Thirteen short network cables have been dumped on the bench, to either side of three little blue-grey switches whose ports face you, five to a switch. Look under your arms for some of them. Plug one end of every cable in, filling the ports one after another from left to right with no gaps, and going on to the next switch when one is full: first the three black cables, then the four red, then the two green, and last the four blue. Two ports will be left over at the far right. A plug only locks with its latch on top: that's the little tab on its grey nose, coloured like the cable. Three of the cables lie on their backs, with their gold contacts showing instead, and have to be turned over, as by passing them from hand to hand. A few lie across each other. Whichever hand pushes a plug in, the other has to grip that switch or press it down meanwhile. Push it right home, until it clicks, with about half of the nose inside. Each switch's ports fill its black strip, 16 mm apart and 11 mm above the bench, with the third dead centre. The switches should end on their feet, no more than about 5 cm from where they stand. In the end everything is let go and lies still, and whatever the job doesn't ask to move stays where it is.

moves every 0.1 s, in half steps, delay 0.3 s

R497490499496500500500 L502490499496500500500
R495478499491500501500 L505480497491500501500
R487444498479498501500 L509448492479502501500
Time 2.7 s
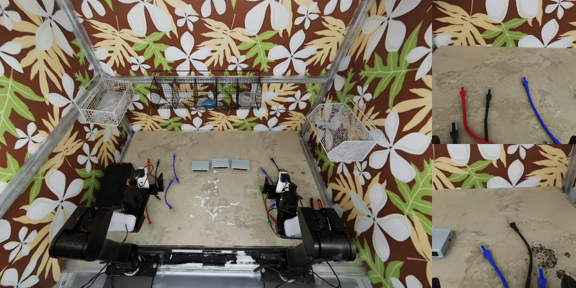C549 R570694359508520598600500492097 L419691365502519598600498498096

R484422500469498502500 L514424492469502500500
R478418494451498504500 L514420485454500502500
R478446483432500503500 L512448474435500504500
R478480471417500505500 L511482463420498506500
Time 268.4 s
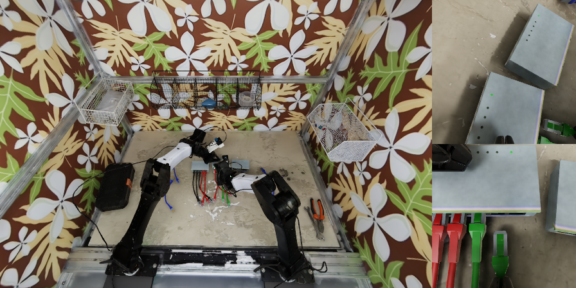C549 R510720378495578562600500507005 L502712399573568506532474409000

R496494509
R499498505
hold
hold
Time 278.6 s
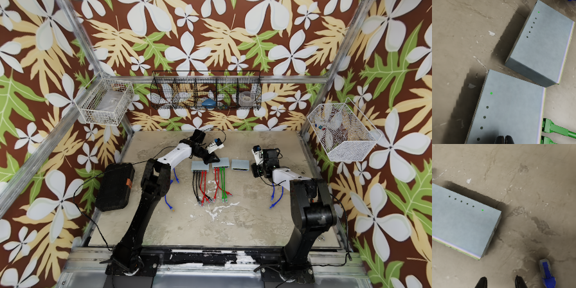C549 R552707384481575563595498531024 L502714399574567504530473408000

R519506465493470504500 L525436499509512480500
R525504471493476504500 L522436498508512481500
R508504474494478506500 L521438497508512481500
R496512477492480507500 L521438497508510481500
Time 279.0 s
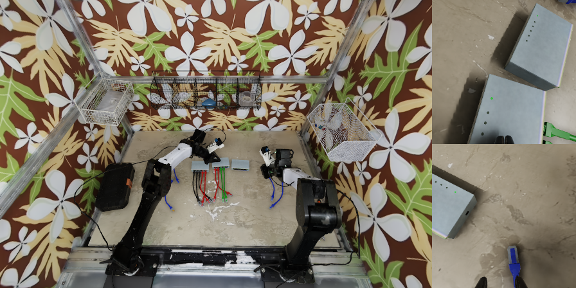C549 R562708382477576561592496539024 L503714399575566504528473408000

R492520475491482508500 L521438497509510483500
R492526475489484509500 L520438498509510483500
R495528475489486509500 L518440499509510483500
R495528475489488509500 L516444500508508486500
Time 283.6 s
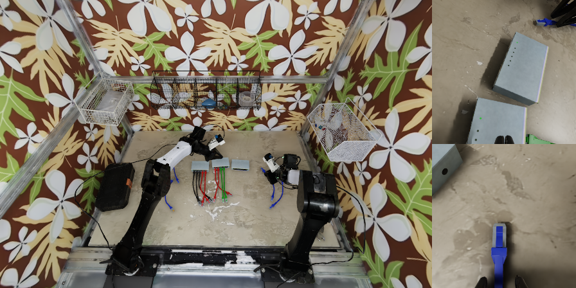C549 R567720381469577555587499550024 L506706399581559502521474406000

R494500506
R493500504
R493500504
R493500504
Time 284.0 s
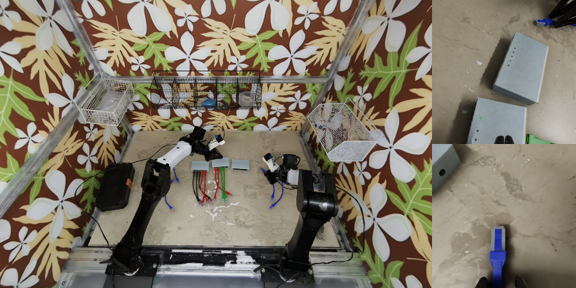C549 R567721381469577556587499550024 L506706399581559502521474406000

R495500503
hold
hold
hold
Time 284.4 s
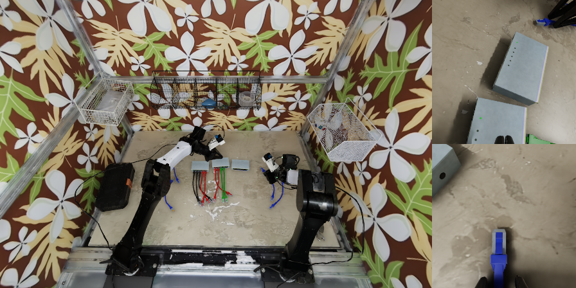C549 R567721382469577556587499549024 L506706399581559502521474406000

R500500500500500500476
R500500500500500500476
R503500501500500500491
R504500500
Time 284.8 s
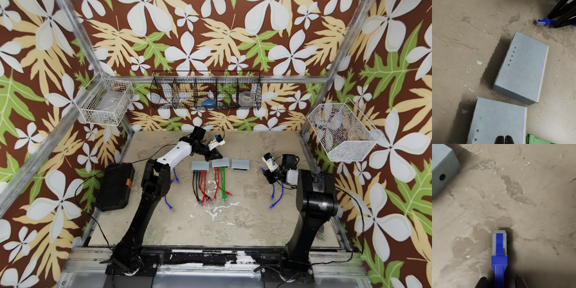C549 R567721382469577556587500549024 L506706399581559502521474406000

R504500500
R504500500
R503490498
R500484496
R495454487 L500502500
R490426480 L500506500
R492416479 L500508500
R483400480 L500510500
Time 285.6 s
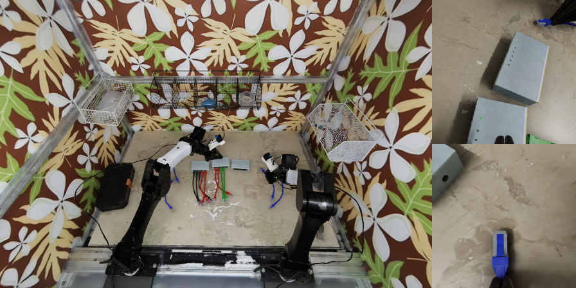C549 R566721382468577556587500549005 L506706399581559502521474406000

R475398478504502500496 L500514500
R468394475503504501496 L500518500
R477414481 L500516500
R470418481503508501496 L500518500
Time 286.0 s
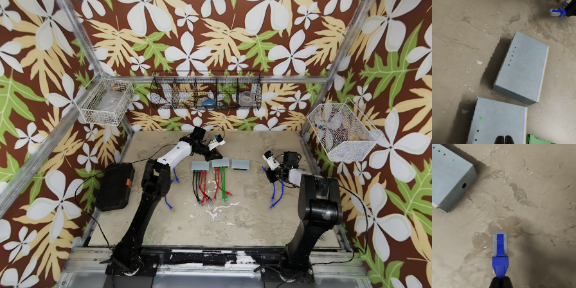C549 R565712379469577555587501549005 L506706399581559502521474406000

R461424477503512501496 L502520499
R446416472503512501496 L499522498
R456422477504512500496 L499522498
R455432476503516501496 L499520498
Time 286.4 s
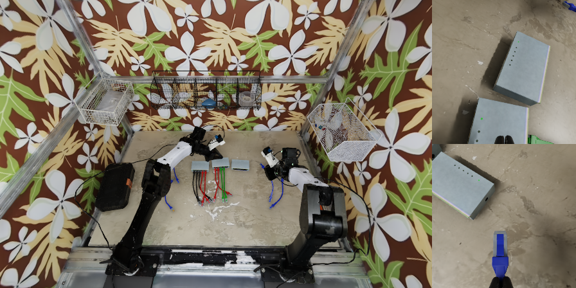C549 R560701376470577556588501547005 L506706399581559502521474406000

R451438476503522501496 L499520498
R438434474504524502496 L499524498
R452436482507520503496 L498524497
R454446486508524502496 L498524497
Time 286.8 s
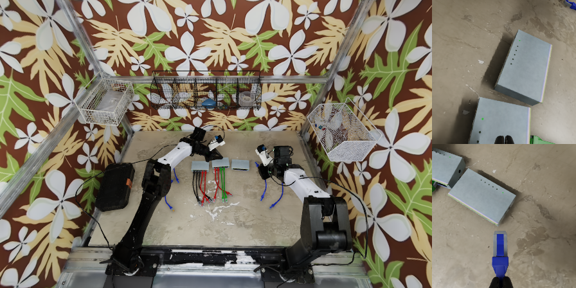C549 R551693372472578557590500544005 L506707399581559502521475406000

R448456487508528502496 L500522496
R431456486508530502496 L499520498
R444456489509526504496 L499520498
R451460497512532504496 L499520498
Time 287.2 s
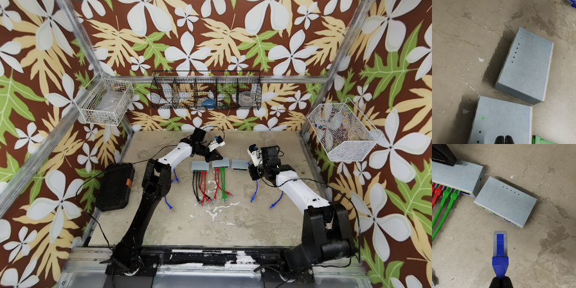C549 R540689369476578558593500538005 L506709399581559502521474406000

R450466502512534504496 L498518497
R438472502514536503496 L498516497
R437500507511536503496 L498514497
R453528514511540503496 L500514496
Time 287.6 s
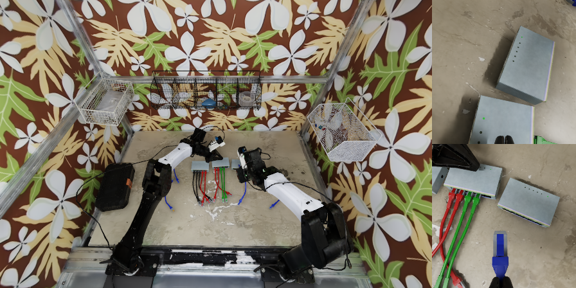C549 R528688365481578559595500530005 L506709400581559502521474406000

R477526521511538503496 L499510498
R493532527513532506496
R501536532516528507496
R502544531515522505496
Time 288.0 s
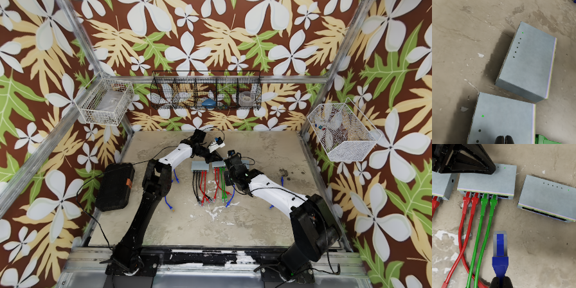C549 R516694364490579561598498518005 L506711399581559501521474406000

R505562527511516503496
R506566529509510504496
R502556531511508503496
R502546538509506504496
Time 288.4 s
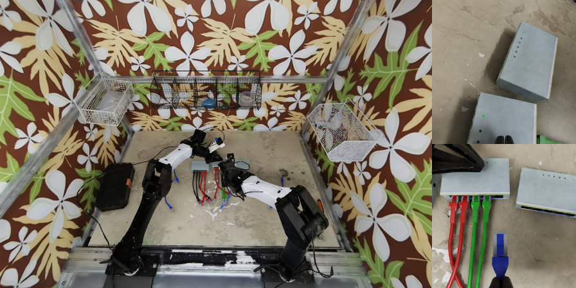C549 R516703367497577563600499507005 L506711399581559502521474406000

R502532543509506504496
R503522545508506505496
R499506538509504504496
R492490542508502505496
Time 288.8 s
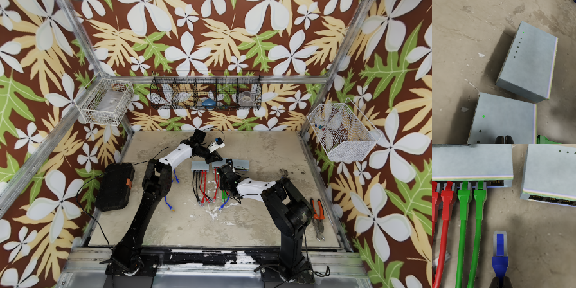C549 R515716369498578562600498505005 L506711399581559502521474406000

R490480541506500506496
R493482539505500504496
R499486529
R501492521
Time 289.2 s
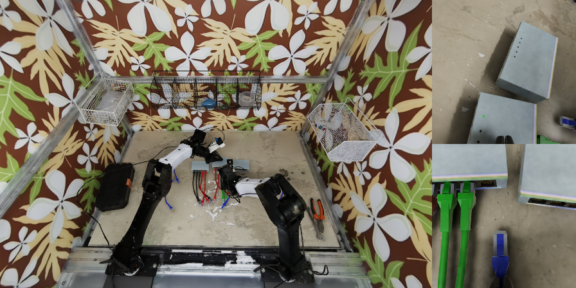C549 R516721372500578562600498503005 L506711399581559502521474406000

R499492514499496498496
R499490514
R498488513
R498488513502494499496
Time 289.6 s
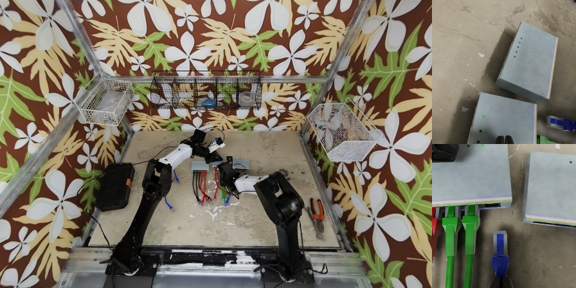C549 R515720377498578563600501502005 L506711399581559502521474406000

R499490510502494499496
R499490510503494498496
R497490511503494498496
R497490514503494498496
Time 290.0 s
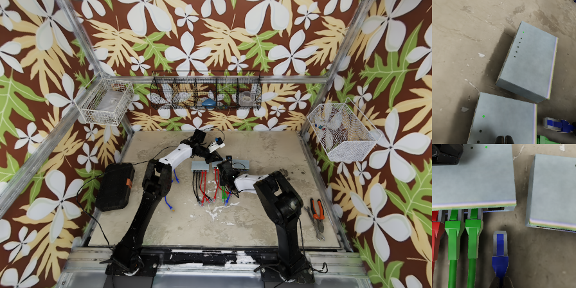C549 R514720377497578562600501504005 L506711399581559502521474406000

R497488514504494500496
R495486515504494500496
R496484516504494500496
R497484518505494501496
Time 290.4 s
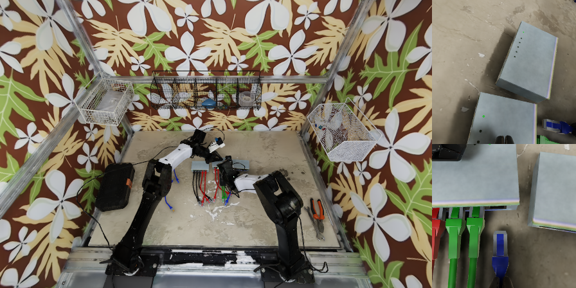C549 R514721377496579561600500506005 L506711399581559502521474406000

R497484518505496501496
R500486519
R499484517
R499484517
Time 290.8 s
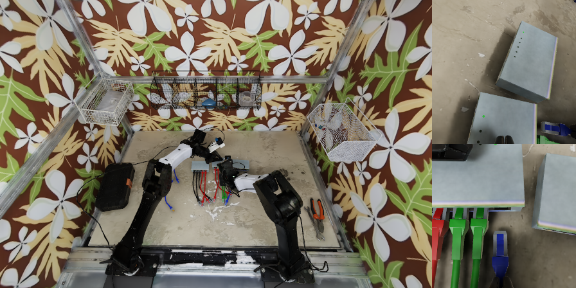C549 R514721377495579561600500508005 L506711399581559502521474406000

R498484515
R498484515
R499486514
R499488510
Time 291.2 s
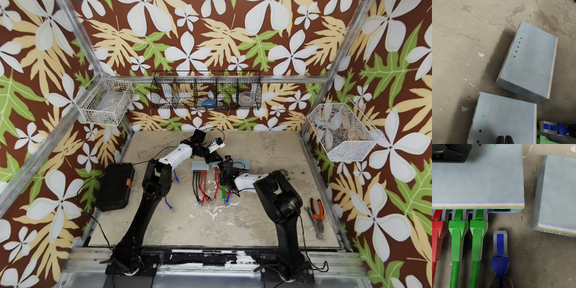C549 R514721378495579561600500508005 L506711399581559502521474406000

R499494505
R499496503
R498496501
hold
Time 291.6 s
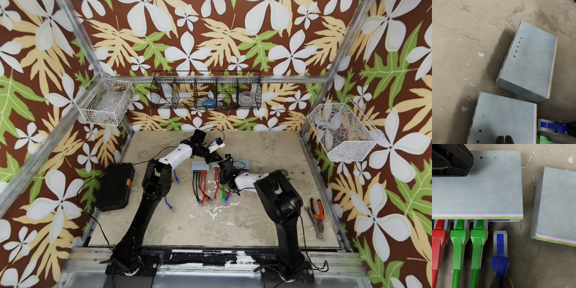C549 R514719379494578563600500509005 L506711399581559502521474406000

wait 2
R499496503
R499496503
R499498503
R501500502
R501502502
R502502503
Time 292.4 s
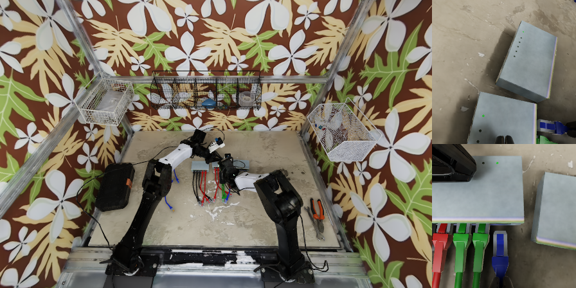C549 R513719380494577563600500509005 L506711399581559502521474406000

R504504502
R503506501
R504508500
R503508498
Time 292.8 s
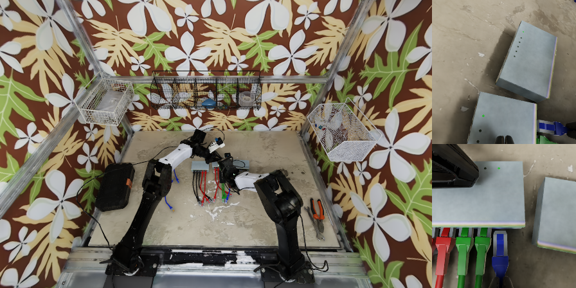C549 R513718381494577564600501509005 L506711399581559502521474406000

R503508498
R503510498
R502508496
R502504496
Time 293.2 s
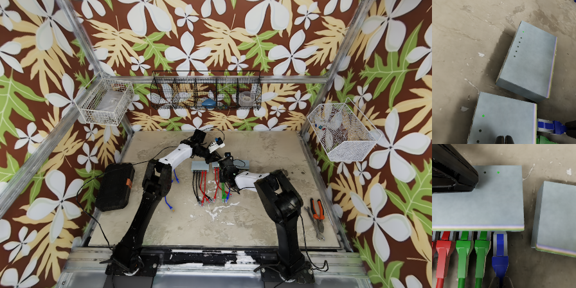C549 R513718381494577564600501509005 L506711399581559502521474406000

hold
hold
hold
R502502499 L500510500
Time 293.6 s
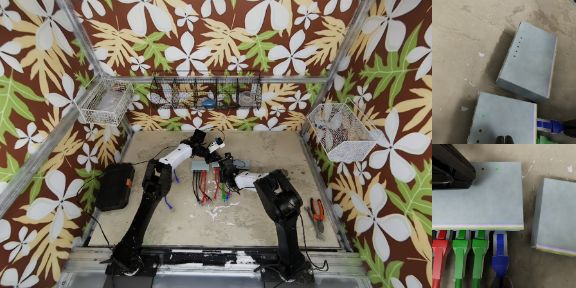C549 R513719381494577563600501509005 L506711399581559502521474406000

L500522500
R501500502 L498532497498500504500
L493538497495498508500
R499500503 L493538497495498508500
R499500505 L491538496493496509500
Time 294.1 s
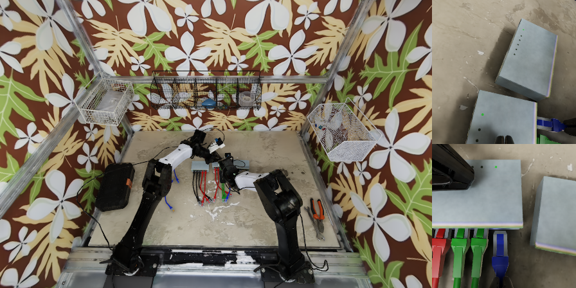C549 R514719381494577563600500509005 L506712399580559501521473406000

R499500505 L491538496493496509500
R499500505 L491538496493498509500
R500502504 L491538496493498509500
R499502505 L491538496493498509500
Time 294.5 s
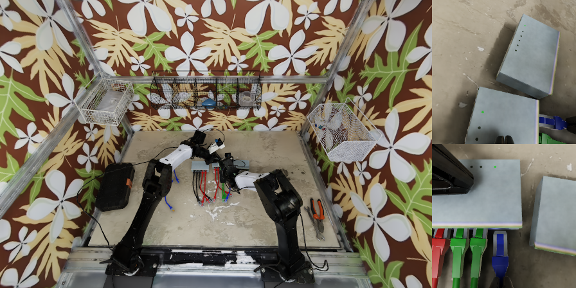C549 R514719381494578563600500509005 L505713399580560501521473406000

R500502504 L489548493490496511500
R500500504 L488560491489496513500
R501500506 L487562489488496514500
R501500509 L485564490488496514500
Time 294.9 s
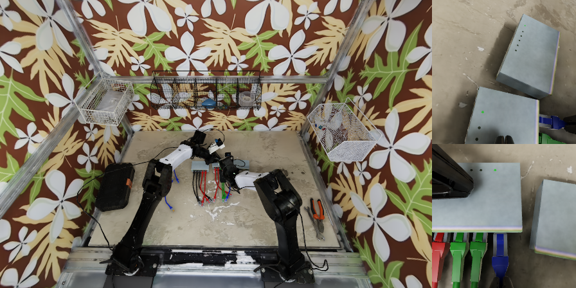C549 R514719382494577563600500509005 L505713399580560501521473406000

R502500511 L485564490488496514500
R503500512 L484564489488496514500
R502492515504502500496 L484564489488496514500
R501484521508504502496 L485564490489496513500
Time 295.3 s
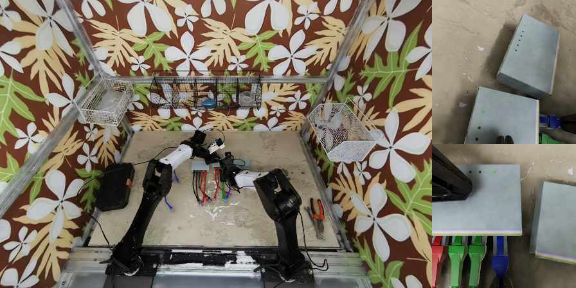C549 R514719383494578563600500509005 L505713399580560501521473406000

R499476526511504503496 L485564490489496513500
R499470533516504504496 L484564489488496514500
R498470532515504505496 L485562490489496513500
R499470529515504505496 L485562490489496513500
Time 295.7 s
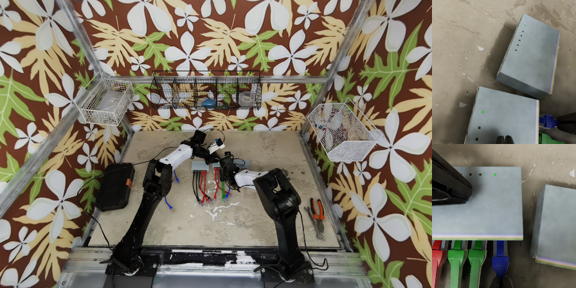C549 R514719383494578562600501509005 L505713399580560501521472406000

R499470529515504505496 L485562490489496513500
R499470529515504505496 L485562490489496513500
R498476524512504504496 L488552491491496512500
R496480521511504503496 L489546493492496510500
R496484516508504502496 L490540495493498509500
R496486512507502500496 L492534495495498508500
R495490508 L493530497497498507500
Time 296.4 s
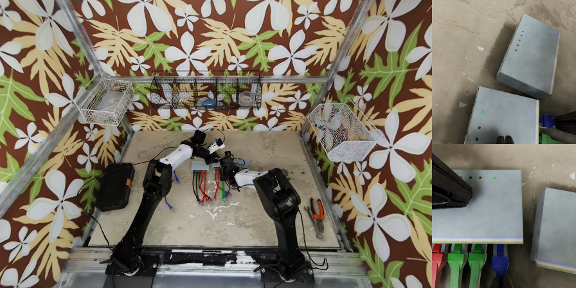C549 R513719384493578563600501510005 L505713399580560501521472406000

R496492505503502501496 L496524498498498504500
R495496503 L497518499499498503500
R495496503 L497518499
R494496501 L497518499
R497496502 L497520499
R497496502 L496520498
R497496502 L496520498
R497496502 L497520499
R498496504 L497520499499498505500
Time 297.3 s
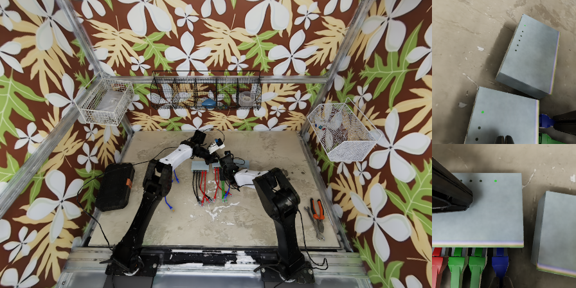C549 R513719385493578563600501509005 L505713399580560500521472406000

R499496503 L497520499499498505500
R499496503 L497520499499498505500
R499496503 L497520499499498505500
R499496503 L497520499499498505500
R499496503 L497520499499498505500
R499496503 L497518499499498505500
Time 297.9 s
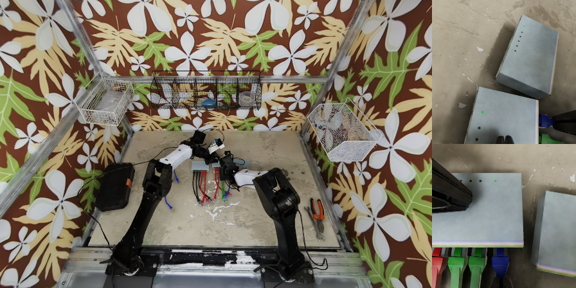C549 R513719385494577563600501509005 L505713399581559500520472406000

R499496503 L497520499499498505500
R503498501500500500496 L497520499499498505500
R504502500499500498496 L496520498499498505500
R504502500499500498514 L496514500
R504502500499500498508 L494508501502498503500
R504500500499500498505 L495486503504498500500
R503504493 L495464503510500497500
